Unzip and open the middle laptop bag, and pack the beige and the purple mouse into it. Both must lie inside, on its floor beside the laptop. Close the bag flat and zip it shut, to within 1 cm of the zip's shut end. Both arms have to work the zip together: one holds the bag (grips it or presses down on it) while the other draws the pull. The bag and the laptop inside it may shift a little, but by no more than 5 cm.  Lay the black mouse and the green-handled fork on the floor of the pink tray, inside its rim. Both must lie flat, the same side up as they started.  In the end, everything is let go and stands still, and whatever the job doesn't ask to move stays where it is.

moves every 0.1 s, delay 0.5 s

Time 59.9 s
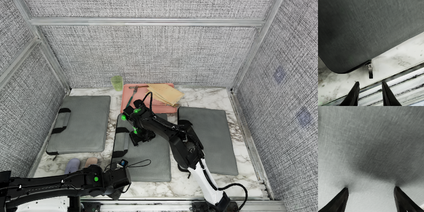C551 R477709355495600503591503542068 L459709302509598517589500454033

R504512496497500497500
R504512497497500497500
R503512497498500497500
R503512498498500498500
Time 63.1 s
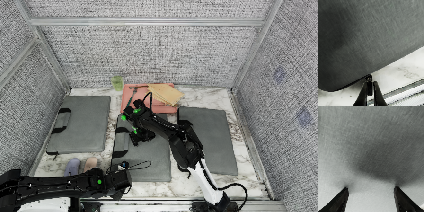C551 R476709355496600503591503542067 L459716303511597520589499455007

R503511496498500498500 L473507496497526506493
R504511497498500497500 L477507499498528504493
R504511497498500497500 L480506502499530502493
R503511496498500498500 L485504506501530500493
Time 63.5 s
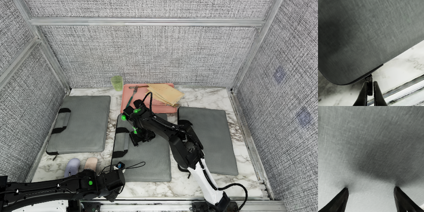C551 R476709355496600503591503542067 L454716303514597520586498448007

R503511497498500498500 L490503509503532499493
R503511497498500498500 L494502513505532497493
R504511496498500497500 L496502517506532497493
R504511497498500497500 L498502521506531497493
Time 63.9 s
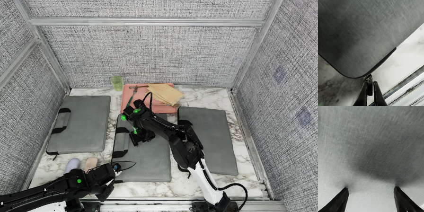C551 R476709355496600503591503542067 L447716303518597517573498431007

R503511496498500498500 L499501524506531497493
R503511497498500498500 L500502528506529498493
R503511497498500498500 L500503529505529498493
R504511496498500497500 L500503532504524499493
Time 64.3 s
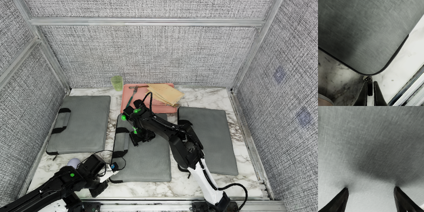C551 R476709355496600503591503542067 L441716307523596514556499417007

R504511497498500497500 L499504535503519499493
R503511496498500498500 L498504539502514499493
R503511497498500498500 L497505543501510500493
R503511496498500498500 L496505545500508500493
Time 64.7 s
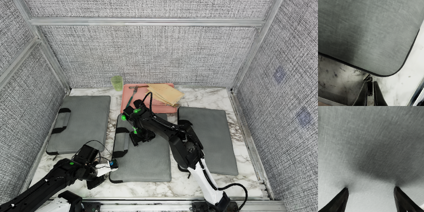C551 R476709355496600503591503542067 L438716313527596510536500407007

R504511497498500497500 L496506545498506501493
R504511497498500497500 L495507529497504501493
R504511496498500498500 L495508528497503502493
R503511497498500498500 L495508530496503502493
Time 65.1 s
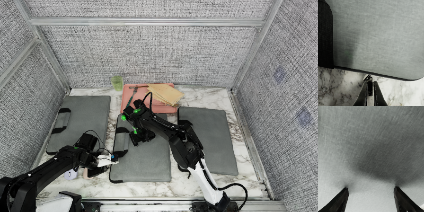C551 R476709355496600503591503542067 L437716324530595506520500402007

R504511496498500498500 L495508526496502502493
R504511496498500497500 L494508530495501501493
R503511496498500497500 L494509531495501501493
R503511496498500498500 L495509527495501501493
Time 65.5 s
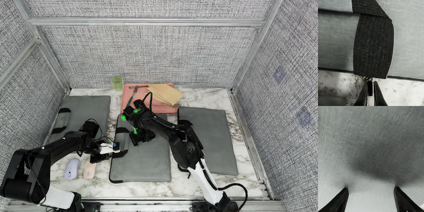C551 R476709355496600503591503542067 L437716338531595504513499401007

R503511497498500498500 L495509530495500501493
R503511496498500497500 L495509532494500501493
R503511496498500497500 L495509528494500501493
R504511497498500497500 L495510531494499501493
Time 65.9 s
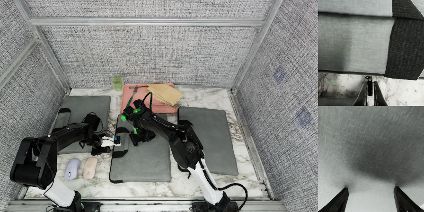C551 R476709355495600503591503542067 L436716348531595502508499400007

R503511497498500498500 L495510532493500501493
R503511497498500498500 L495510527493499501493
R503511497498500498500 L495511528495498501493
R503511496498500497500 L495511528497498501493
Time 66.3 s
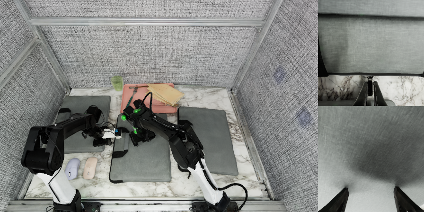C551 R476709355495600503591503542067 L436716359532595500505498400007

R503511496498500497500 L495511538499499501493
R503511496498500497500 L495512528
R503511497498500498500 L495511531501499502493
R503511497498500498500 L495511535504499503493
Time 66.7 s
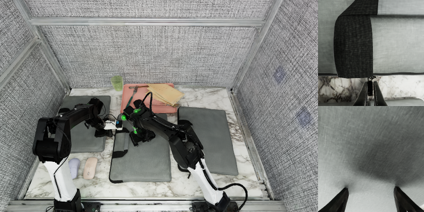C551 R476709355495600503591503542067 L435716371532595499502498400007

R503511497498500498500 L495511531504499503493
R503511496498500497500 L495511535506499504493
R504511496498500497500 L495511542509500505493
R504511497498500497500 L496511548510500505493
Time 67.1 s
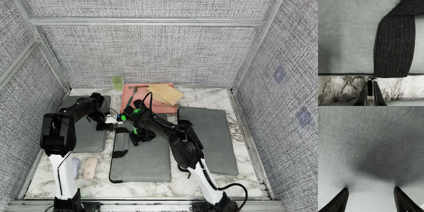C551 R476709355495600503591503542067 L435716380532595500502499400007

R503511497498500497500 L497511551512501505493
R503511497498500497500 L499511547511501505493
R503511497498500498500 L501511544511502506493
R503511497 L504511540510502506493
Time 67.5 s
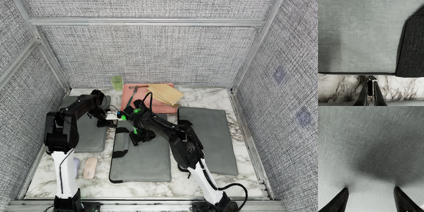C551 R476709355495600503591503542067 L435716387532595501503500400007

R503511497498500498500 L508511536509503505493
R503511496498500497500 L512511535510504505493
R504511497498500497500 L516510536510505505493
R504511497498500497500 L515510530509504504493
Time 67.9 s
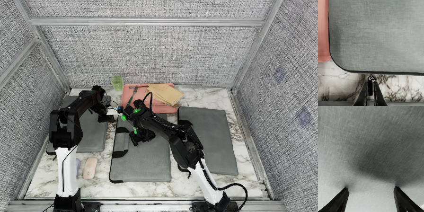C551 R476709355495600503591503542067 L434716395531595504505503400007

R503511497498500497500 L513511524508504504493
R503511497498500498500 L507506514507504503493
R503511497498500498500 L503500511507504503493
R503511497498500498500 L503500511507504503493
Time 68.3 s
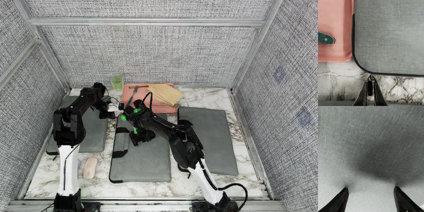C551 R476709355495600503591503542067 L434716402530595507505506400008

R503511497498500497500 L503501511507504503493
R504511497498500497500 L504501511506504503526
R503511497498500497500 L504501511506504503526
R503511497498500497500 L504501509505503503520
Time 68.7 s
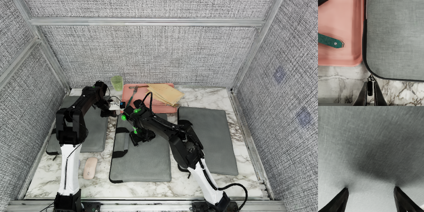C551 R476709355495600503591503542067 L435716405529595509504508400008

R503512497498500497500 L504501505503502502500
R503512497498500498500 L504501501
R503512497 L503500500
R503512497498500498500 L500491498501500499500
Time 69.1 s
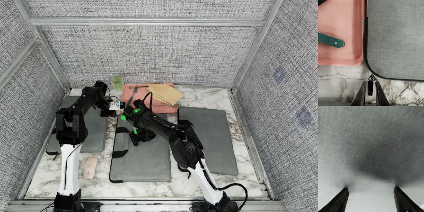C551 R476709355495600503591503542067 L435717406528595511503511401022

R504512497498500497500 L498481498503499499500
R504512497498500497500 L497475497504499498500
R504512496498500497500 L497465498507499498500
R503512496498500497500 L498464501507499498500
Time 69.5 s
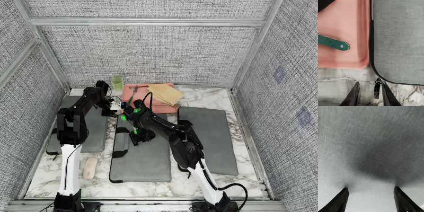C551 R476709355495600503591503542067 L436717407526595514500515401033

R503512496498500497500 L499468504507500498500
R503512497498500497500 L499475505506500498500
R503512497498500497500 L499481503504499498500
R503512497498500497500 L500481503504499498500
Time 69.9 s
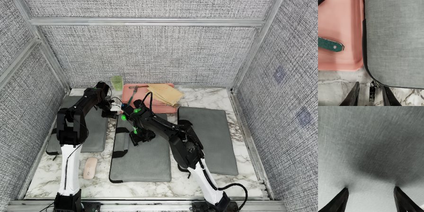C551 R476709355495600503591503542067 L436718406526596513499514401033

R503512497498500497500 L500481503504499498500
R503512497498500497500 L500482502503499498500
R503511497498500498500 L501486502503500498500
R503512497498500498500 L501493501
